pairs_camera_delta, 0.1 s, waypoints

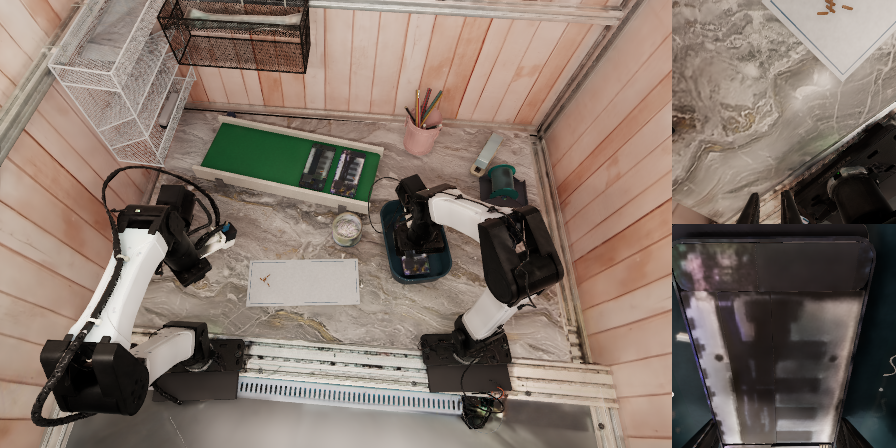R 202 72 1000, 1 49 87, 100 -8 3, 71. L -305 109 851, -1 47 88, 66 67 -35, 14. Camera 942, 0 -46 -89

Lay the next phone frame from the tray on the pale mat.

R: position x=-1 y=-20 z=-55 rotation rx=+0.7 ry=-0.4 rz=+0.2 grip=-13 | L: position x=+0 y=+0 z=+0 rotation rx=+0.4 ry=-0.2 rz=-0.1 grip=-1
